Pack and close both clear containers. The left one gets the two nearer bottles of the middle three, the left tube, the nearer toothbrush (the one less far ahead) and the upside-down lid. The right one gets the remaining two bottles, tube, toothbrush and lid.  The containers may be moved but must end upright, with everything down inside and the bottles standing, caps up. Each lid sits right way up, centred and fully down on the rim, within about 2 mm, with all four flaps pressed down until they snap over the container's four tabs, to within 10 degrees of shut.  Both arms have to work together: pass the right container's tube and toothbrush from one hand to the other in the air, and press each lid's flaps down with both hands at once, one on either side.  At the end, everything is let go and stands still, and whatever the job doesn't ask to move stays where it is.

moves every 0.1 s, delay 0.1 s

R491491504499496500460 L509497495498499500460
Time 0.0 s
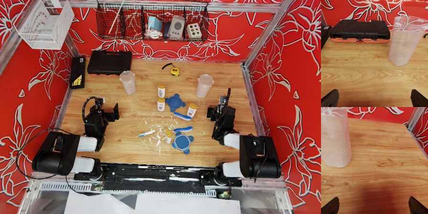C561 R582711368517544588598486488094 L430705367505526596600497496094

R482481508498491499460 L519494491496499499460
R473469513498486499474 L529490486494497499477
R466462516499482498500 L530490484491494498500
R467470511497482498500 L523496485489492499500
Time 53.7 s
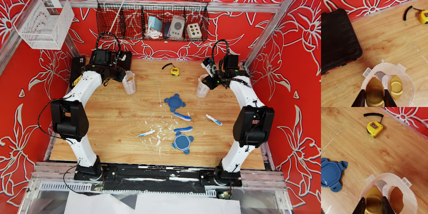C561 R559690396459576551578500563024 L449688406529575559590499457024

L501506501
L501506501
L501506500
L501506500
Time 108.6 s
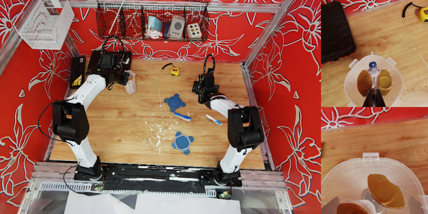C561 R564706399516562577598500479093 L453691402526577559592499461003

R499498502 L499508500
R499499502 L499505500
hold
hold
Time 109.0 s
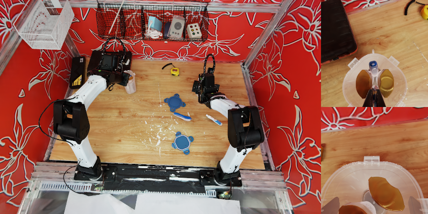C561 R564705400516561578598500480093 L453693403525577559592500462003

hold
hold
hold
R500500500500500500469 L500500500499500500514
R500500500500500500469 L500500500499500500507
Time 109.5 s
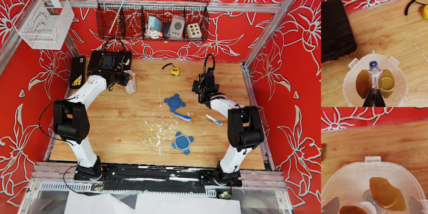C561 R564706400515561578598500480086 L453693403525577559592500462004

R500500500500500500483
R500500500500500500493
R500500499500500500493
R500500500500500500493
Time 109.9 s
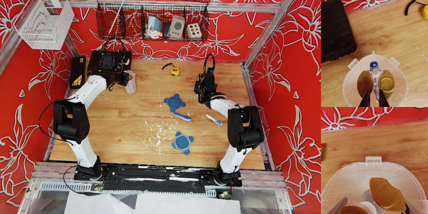C561 R564706400515561578598500480070 L453693403525577559592500462010

hold
R500492499 L500497499
R500483499 L500494498
R500472499 L500489499
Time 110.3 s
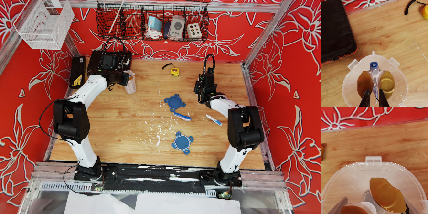C561 R564706400515561578598500480070 L453693403524577558592500462010

R500462499 L500485499
R495458496503498500490 L500479500
R490458491505497500490 L500477500
R479462481505494500490 L499477500502502499500
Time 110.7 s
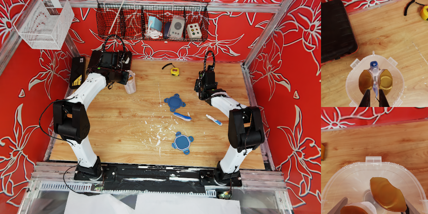C561 R564702400515564575598499481070 L453690403524578557592500462010

R470466475505493500490 L499479499503504498500
R468474474505493500490 L499482498503505498500
R468481470504493499490 L499483497504507498500
R471484470503494499490 L496480499505509498500
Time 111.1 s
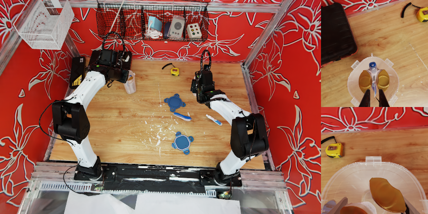C561 R554695394509562578599500489070 L453687402526578556592499460010

R474484470503495499490 L495478499506510497500
R471481470504494500490 L495477499507511497500
R471480469505493500490 L496477498508512497500
R473482470505493500490 L497477498508512497500
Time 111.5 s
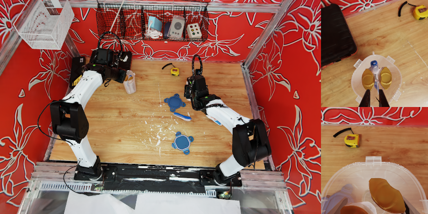C561 R544694386501562578600499500070 L451687402531578555589497454010

R472483469504491501490 L497478497508512497500
R472483470504488501490 L497478496509512496500
R474484471503488501490 L497479495508512496500
R470486469503485502490 L496481494508513497540
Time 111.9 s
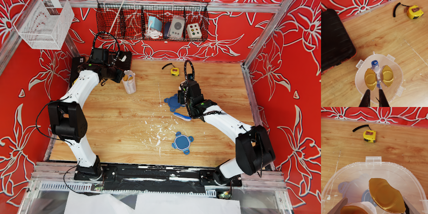C561 R533692378492562578599499511070 L449686402537576554585496447010

R467488467502482502490 L496482492508513497540
R469490469502482502490 L497484492508513497538
R468490468502483502490 L497487491507513497540
R467490467502483502490 L497489490507513497535
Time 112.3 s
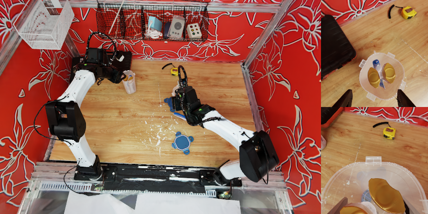C561 R523692370479562576596499527070 L447685402543573553580496440067

R468491467502483502490 L497490490506513497516
R468492466502484502490 L497494490506513497500
R469494465502485502490 L498495490506513497500
R470494466502486502490 L498498491505513497500
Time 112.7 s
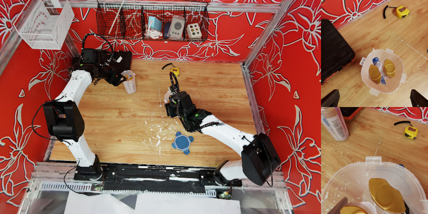C561 R513692361467563570590500543070 L445685401549571551574497433092

R470495466503487503490 L499501492505513497500
R470495466503487503490 L500504493504513497500
R472495469503488504490 L501508493503513497500
R471495471504487504490 L502513494503514497500
